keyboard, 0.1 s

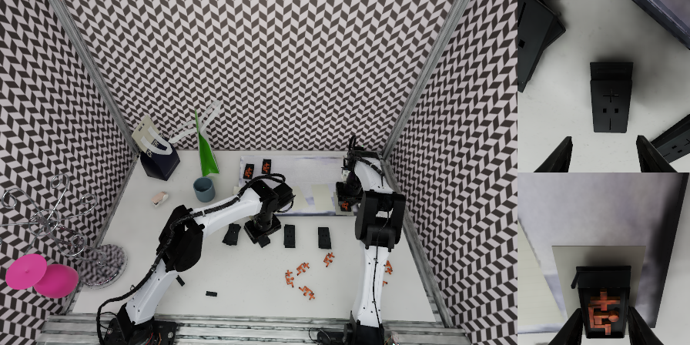R 319 849 548, 0 100 -1, 100 0 -7, 38. L -3 833 406, -2 100 -2, 84 3 55, 61. Camera 881, -1 77 64, 100 2 0

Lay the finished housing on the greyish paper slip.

R> x3 L> f2 x1
